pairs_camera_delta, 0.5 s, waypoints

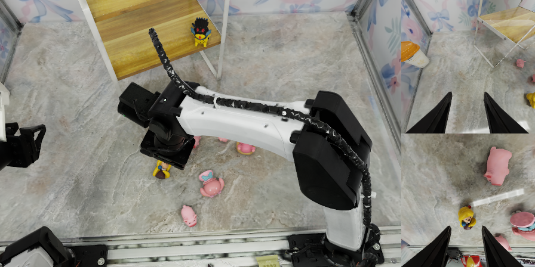R -81 57 680, -17 42 89, 92 39 -1, 52. L -361 -10 596, 8 -47 88, 100 9 -5, 59. Camera 701, 0 -45 -89

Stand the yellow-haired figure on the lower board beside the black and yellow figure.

R: position x=-12 y=+16 z=+35 rotation rx=-0.3 ry=-2.5 rz=+0.1 grip=-1 | L: position x=-1 y=-1 z=+0 rotation rx=+0.1 ry=-0.2 rz=-0.1 grip=+1
